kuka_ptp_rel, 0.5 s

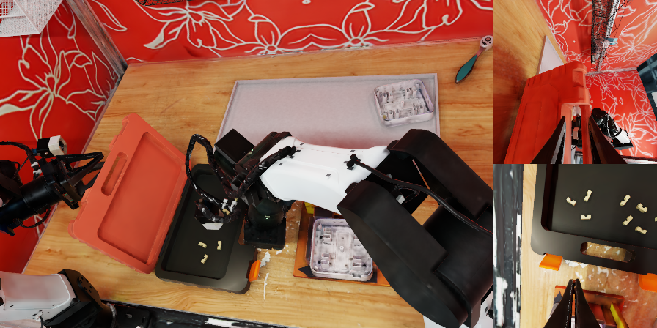R joints 55 101 68 -46 -14 -41, 175 5 71, -8 30 -95, 99 12 -5, 5. L joints 44 70 36 -44 82 -3, 250 309 195, 70 -70 -13, -1 -19 98, 32. Camera -92 -191 705, 53 32 -79, 19 -95 -26

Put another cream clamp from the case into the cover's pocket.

R: PTP_REL {A1 -13.00, A2 -21.74, A3 -19.49, A4 -4.78, A5 -1.96, A6 -8.98}
R: GRIP(0.0)
L: GRIP(32.3)
